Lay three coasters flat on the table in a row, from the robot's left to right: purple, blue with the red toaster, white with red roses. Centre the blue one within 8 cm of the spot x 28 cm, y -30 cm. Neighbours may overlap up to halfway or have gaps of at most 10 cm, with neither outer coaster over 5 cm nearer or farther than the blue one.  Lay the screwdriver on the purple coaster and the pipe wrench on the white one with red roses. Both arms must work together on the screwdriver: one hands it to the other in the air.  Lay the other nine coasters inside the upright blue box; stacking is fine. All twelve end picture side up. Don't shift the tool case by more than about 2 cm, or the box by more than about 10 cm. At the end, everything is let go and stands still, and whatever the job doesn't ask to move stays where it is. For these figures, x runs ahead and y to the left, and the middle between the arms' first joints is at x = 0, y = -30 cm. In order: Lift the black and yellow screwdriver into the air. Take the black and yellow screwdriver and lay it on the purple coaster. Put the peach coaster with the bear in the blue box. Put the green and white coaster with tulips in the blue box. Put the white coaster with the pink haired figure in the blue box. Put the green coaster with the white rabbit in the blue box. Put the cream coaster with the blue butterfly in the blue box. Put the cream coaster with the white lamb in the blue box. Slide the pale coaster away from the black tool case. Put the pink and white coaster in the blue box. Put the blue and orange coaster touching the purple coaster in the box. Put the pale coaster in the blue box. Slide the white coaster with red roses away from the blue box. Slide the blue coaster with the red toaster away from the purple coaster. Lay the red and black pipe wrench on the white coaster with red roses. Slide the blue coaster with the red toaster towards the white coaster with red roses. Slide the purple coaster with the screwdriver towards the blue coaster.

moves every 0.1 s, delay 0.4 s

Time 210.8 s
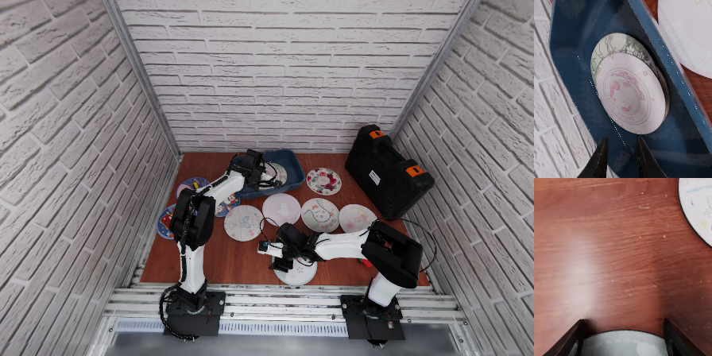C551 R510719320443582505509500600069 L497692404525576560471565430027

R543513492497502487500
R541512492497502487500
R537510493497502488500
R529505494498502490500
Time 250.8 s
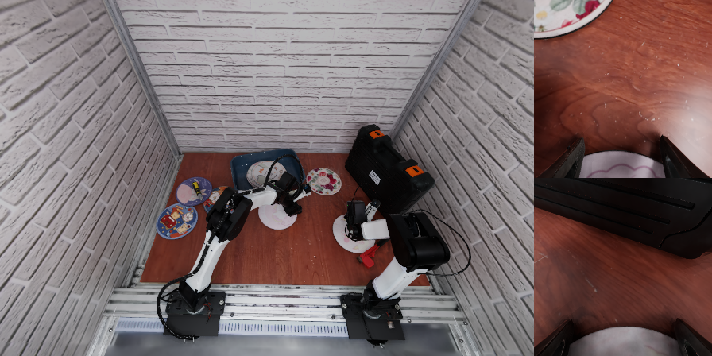C551 R613719365556565551568499427090 L538720382553582524541500409069

R468514458486506511500 L446512493495472507500
R468513459486505511500 L446512491494473507500
R467512459487505512500 L447512488494474507500
R466512460487504512500 L448512485494474507500
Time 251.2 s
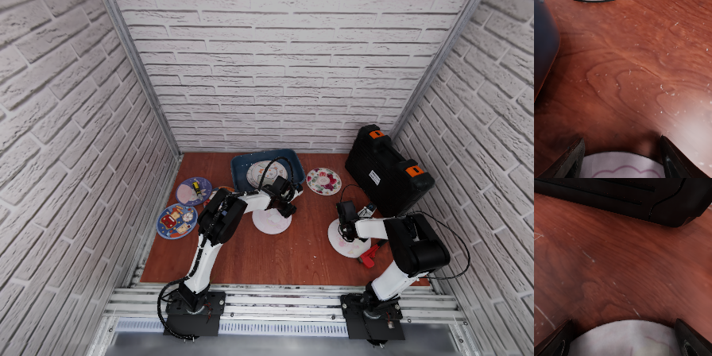C551 R606719359557570543561498421090 L529720381546582535560500420069

R465511462487503513500 L449512482493475507500
R464510463488503514500 L450512479493476506500
R462510466489501514500 L453511477493478506500
R460509469489498514500 L454511474493479506500
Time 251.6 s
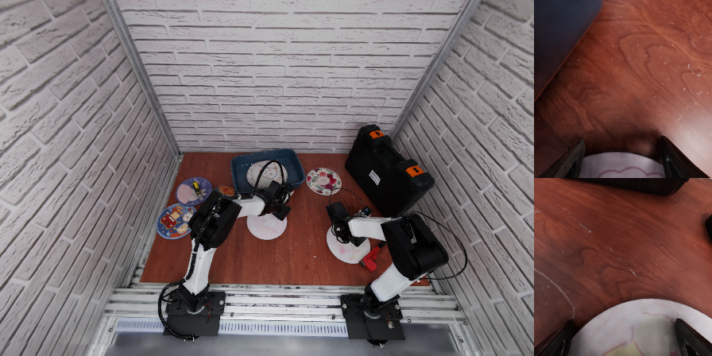C551 R599719353556574537557498418090 L520720379538582543575500434069

R459508472490495514500 L458511471492480506500
R459508473491494513500 L460511468492482505500
R459508474491492513500 L462511466492484505500
R459508475491491512500 L464511462492486505500
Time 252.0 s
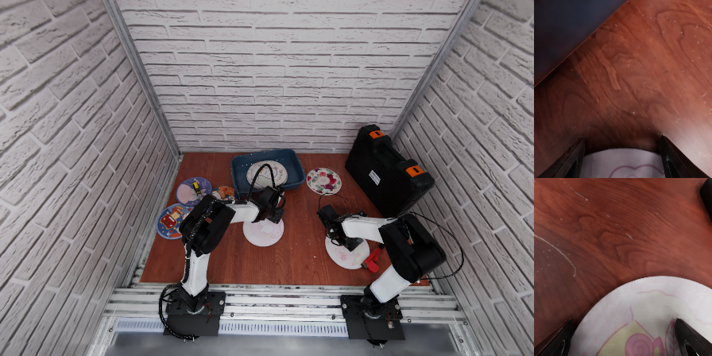C551 R591719348553578533556497417090 L510720374528582549586500449069

R459507475490490513500 L467511460492488505500
R458507476490489512500 L468511458491489505500
R459507475490488512500 L469511457489491505500
R460507475490488512500 L470511455488492506500
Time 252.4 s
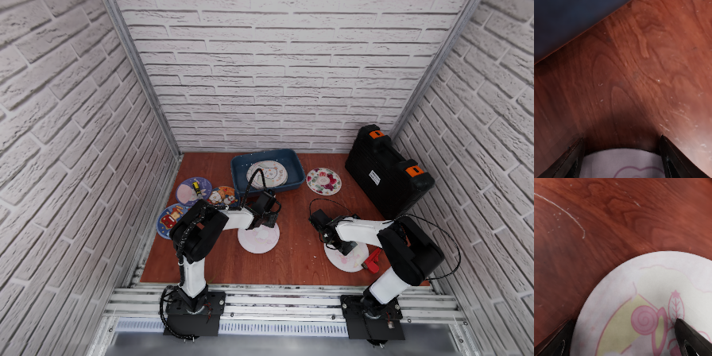C551 R582719343548581534561497421090 L503720368521582553593500463069

R462507473490488511500 L471511455487493506500
R462507472490489511500 L473511454487493506500
R468506474490492509500 L473510454487494506500
R474505475491495508500 L474510453487494506500
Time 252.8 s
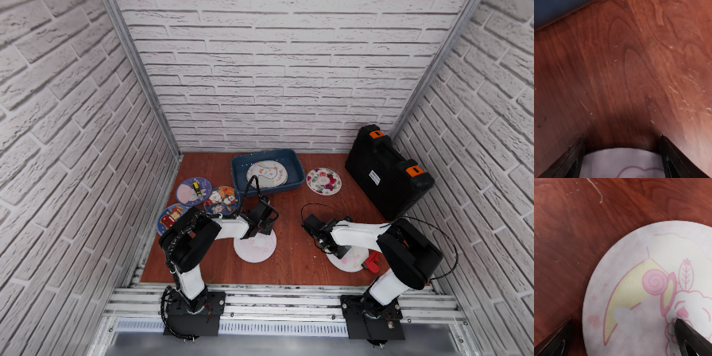C551 R574719339541584535568497427090 L497720359516583553595500470069

R482501481493496506500 L475509453487495506500
R487496486494497505500 L477509454487496505500
R491490488494497504500 L479507461488497505500
R494484488494497503500 L482506468490499504500
